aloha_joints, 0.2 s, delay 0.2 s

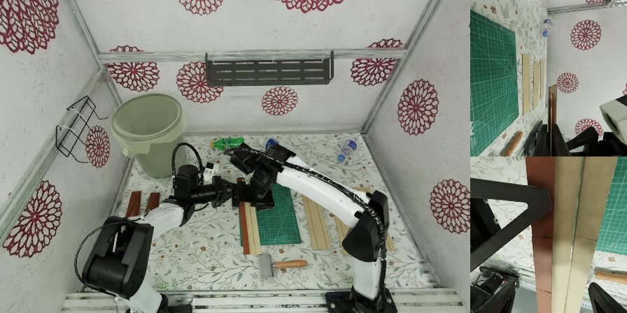R joints 46 113 112 -79 -12 48, 260 19 193, 0 26 -96, 0 -96 -26, 77. L joints -19 95 46 25 52 -67, 339 42 178, 26 -94 -24, 0 -25 97, 4. Camera -104 68 878, 64 -3 -77, -7 -100 -2
[-0.339, 1.663, 0.801, 0.440, 0.912, -1.169, 0.05, 0.806, 1.980, 1.957, -1.374, -0.207, 0.834, 0.81]

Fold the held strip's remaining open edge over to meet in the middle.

[-0.336, 1.664, 0.800, 0.441, 0.912, -1.169, 0.00, 0.711, 1.700, 1.478, -0.908, -0.419, 0.865, 0.81]
